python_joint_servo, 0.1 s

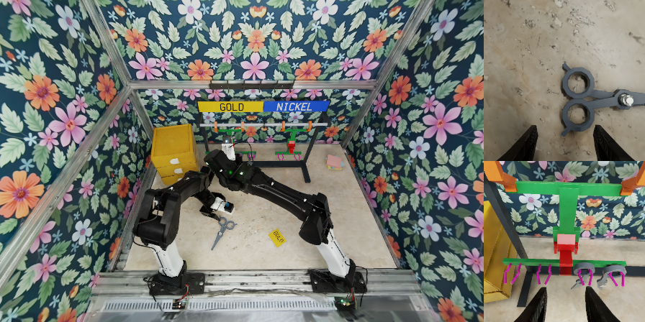R joints 58 128 128 -38 51 30, 416 109 274, 92 0 -39, 2 -100 2, 39. L joints -15 102 65 -56 29 104, 262 152 53, -19 -45 -87, -89 45 -4, 52. Camera -117 68 886, 63 -1 -77, -1 -100 0
right.servo_j([1.017, 2.229, 2.237, -0.670, 0.895, 0.527])
right.gripper.move(0.039)
left.servo_j([-0.259, 1.779, 1.127, -0.981, 0.512, 1.813])
left.gripper.move(0.052)

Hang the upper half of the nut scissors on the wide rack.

right.gripper.move(0.040)
left.servo_j([-0.265, 1.775, 1.111, -1.023, 0.515, 1.810])
left.gripper.move(0.053)
